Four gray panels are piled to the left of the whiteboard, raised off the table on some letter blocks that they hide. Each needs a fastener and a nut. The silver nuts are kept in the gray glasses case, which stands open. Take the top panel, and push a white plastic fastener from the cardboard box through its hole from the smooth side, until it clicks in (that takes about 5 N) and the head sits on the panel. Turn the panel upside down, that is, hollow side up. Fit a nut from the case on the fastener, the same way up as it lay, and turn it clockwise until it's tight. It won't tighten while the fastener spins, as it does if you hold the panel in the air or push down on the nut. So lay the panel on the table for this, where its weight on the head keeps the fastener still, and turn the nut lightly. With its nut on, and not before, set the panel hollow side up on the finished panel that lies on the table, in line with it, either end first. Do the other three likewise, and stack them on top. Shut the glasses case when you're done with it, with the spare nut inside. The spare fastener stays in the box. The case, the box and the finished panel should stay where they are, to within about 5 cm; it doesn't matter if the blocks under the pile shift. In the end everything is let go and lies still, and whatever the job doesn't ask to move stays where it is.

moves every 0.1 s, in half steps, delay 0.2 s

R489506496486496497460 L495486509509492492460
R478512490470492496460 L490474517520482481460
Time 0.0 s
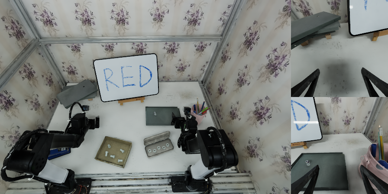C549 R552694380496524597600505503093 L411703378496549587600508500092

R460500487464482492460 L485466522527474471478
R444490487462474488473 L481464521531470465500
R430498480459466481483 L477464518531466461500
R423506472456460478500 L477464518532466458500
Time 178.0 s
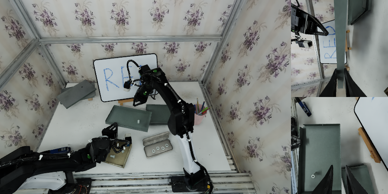C549 R481674380447585495521518596026 L459680350522519596494598482013

R492502501
R497498503
hold
hold
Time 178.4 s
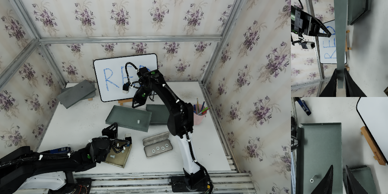C549 R479676379448585494521519596026 L459680350522519596494598482013

hold
hold
hold
hold
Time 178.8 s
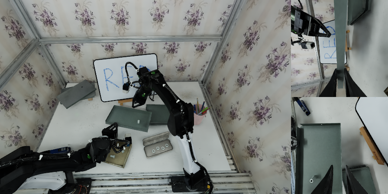C549 R480676380448585495522518596026 L459680350522519596494598482013

hold
hold
hold
R489512509502498504500
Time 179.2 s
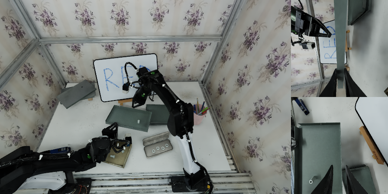C549 R480676380449586496522518596026 L459680350522519596494598482013

R479524518505498507500
R477526518506498508500
R480532513503498507500
R482526510502498506500
R485522506502498506500
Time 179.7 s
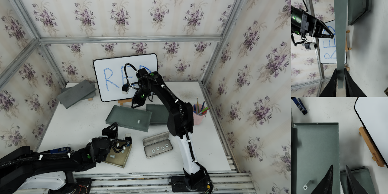C549 R478679381448586497522516596026 L459680350522519596494598482013

R487516501
R492514497500498504500
R493510494499498503500
R495506493
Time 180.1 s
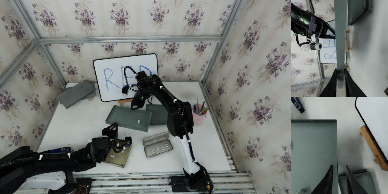C549 R477684382448585497521516596026 L459680350522519596494598482013

R497508493497498503500
R498504494
R495500498
R495500498
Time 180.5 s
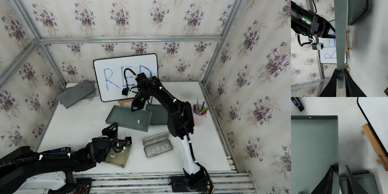C549 R478686380449586496521517596026 L459680350522519596494598482013

R495500498
R495498498
R495498498
R495498498
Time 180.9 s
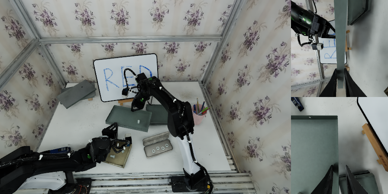C549 R477686381449586497521516596026 L459680350522519596494598482013

R497498497
R497500499
hold
hold
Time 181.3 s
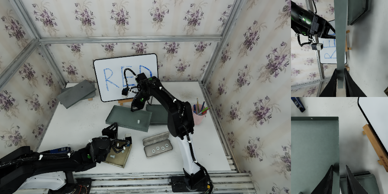C549 R477686380447585496520517596026 L459680350522519596494598482013

hold
hold
R501502502500500500474
R501502502500500500474
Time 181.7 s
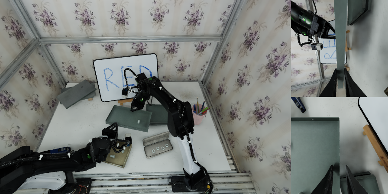C549 R477686380447585495520518596026 L459680350522519596494598482013

R501502502499500498492
hold
hold
hold
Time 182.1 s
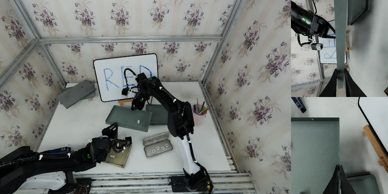C549 R477686380447585495520518596002 L459680350522519596494598482013

hold
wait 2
R498504501
R498506501
R498506501
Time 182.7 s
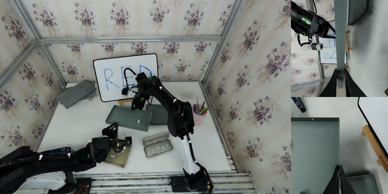C549 R477685380447585496520517596002 L459679351522519596495598482013

R498506501
R498506501
R498506501
R498506501
R500506500
R500504500
hold
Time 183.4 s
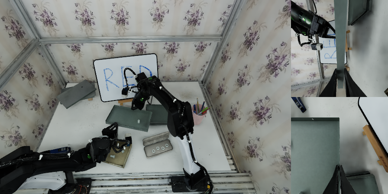C549 R477685380447585495520518596002 L459680350522519596495598482013

hold
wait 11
L499498498500502500522
L499498498500502500522
L499500498500502500517
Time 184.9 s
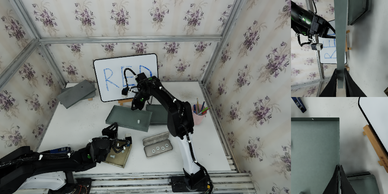C549 R477686380447585495520518596002 L459680350522519596494598482015

R500492500 L499510498
R500492500 L497510499
R500492500 L499508498
R500492500 L488512481497498508500
R500492500 L478514464495494513500
R500494500 L471506452496490506500
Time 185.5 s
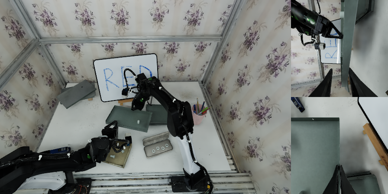C549 R477687380448585495521518596002 L459678350522518596496598483034

R502494504 L463500450499486498500
R482506523512498497499 L461506465497484488517
R461516541518498492499 L460516478494482485517
R449524548522498491499 L464520487494484485509
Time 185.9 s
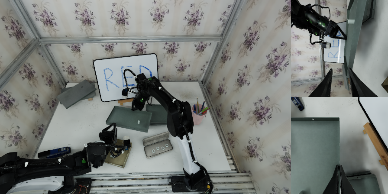C549 R477687380449586496521517596002 L459672343524513596502599486038

R440536543520496491499 L467518490494484481500
R440542539518498492499 L468516492493484479500
R446536536519498494499 L471514493493486479500
R445542530516498497499 L472510497495486474500
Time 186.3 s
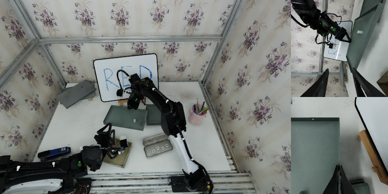C549 R469693387454589502518507598002 L456670341522510597518597486050

R447546523513498501499 L473508498496486471500
R455534517511498504499 L476514499495486478500
R471540508503500503499 L476504506496486471500
R483542501499500503499 L476496510498486464500
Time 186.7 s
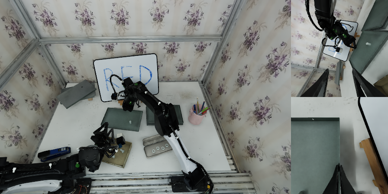C549 R462703390457590506515501599002 L453666340519506598535593488050

R490530502 L474490520500484459500
R495524498 L472486527500484454500
R495514498 L471486534501484452500
R495506498 L475486537501484452500
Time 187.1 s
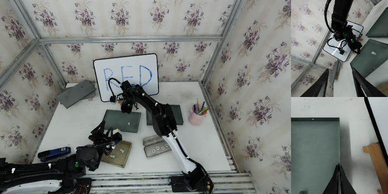C549 R459708390457590506514500599002 L451663342515502599554584491050

R495504498 L476488541503486451500
R495504498 L477484543505488450500
R497504497 L474482546507488449500
R496502495 L474482546508490447500
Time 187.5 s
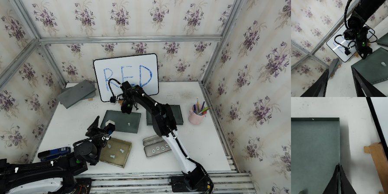C549 R459709390457590506514500599002 L445659348504496600574567499050

R496500495 L472486547508490449500
R497498497 L470490548508490449500
R497496497 L468494548508490449500
R498496496 L468496548508492449500
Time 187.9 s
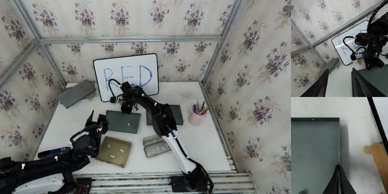C549 R459710390457590506515500599002 L439655355494491599589545510050

R498496496 L468498546508492449500
R499496498 L466504547508492449500
R499494498 L465510545509492450500
R498492501 L463516546509492450500
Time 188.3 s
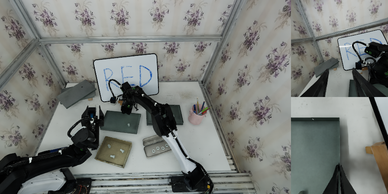C549 R459710390457590506515501599002 L432652362483486598596518519050

R498494501 L463522546509492450500
R500494500 L463524546511494450500
R500494500 L461532547511494450500
R500494500 L460538548513494449500
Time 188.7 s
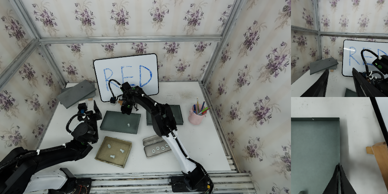C549 R459710390457590505515501599002 L424652368473485595596491526050

R500494500 L458544549514492451500
R500494500 L458548549514492451500
R500494500 L455550548515492450500
R500494500 L452552546515490450500
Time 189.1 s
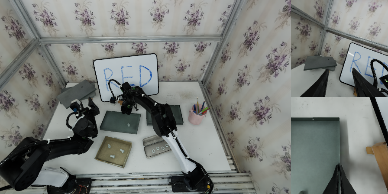C549 R459710390457590505515501599002 L416656374463484591589464530050

R500494500 L452556545515490450500
R500494500 L451562543516490452500
R500494500 L450568541516488452500
R500494500 L450574541516486452500
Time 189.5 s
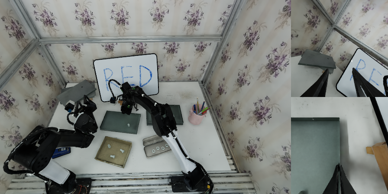C549 R459710390457590505515501599002 L409660380454485588576443530050

R500494500 L451576538516484452500
R501494502 L450580535516482452500
R501496502 L451586532516480452500
R501496502 L452590529517480454500
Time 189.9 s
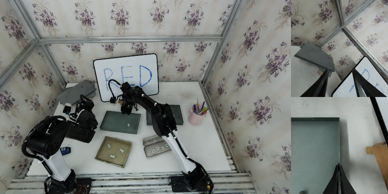C549 R459710390457590505515501599002 L400668387444487582555420525050

R501496502 L456596525515478454500
R501496502 L459600522516478456500
R501496502 L465600519515478459500
R500496500 L470596515512478462500
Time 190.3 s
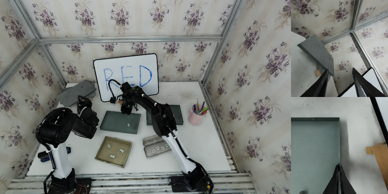C549 R459710390457590505515501599002 L394677392435491576532407516050

R500496500 L473588509508480468500
R500496500 L475578507502484475500
R501496502 L475578507497488482500
R500496500 L475576507491490489500
